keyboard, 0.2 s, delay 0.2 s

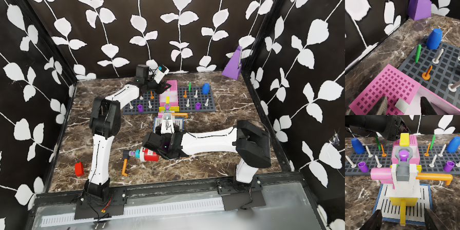R -32 722 414, -4 45 89, 100 3 3, 52. L -41 757 709, 72 48 50, 58 -2 -81, 40. Camera 880, -1 84 55, 100 1 0

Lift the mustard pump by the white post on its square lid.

R> a2 f6 w13 e1
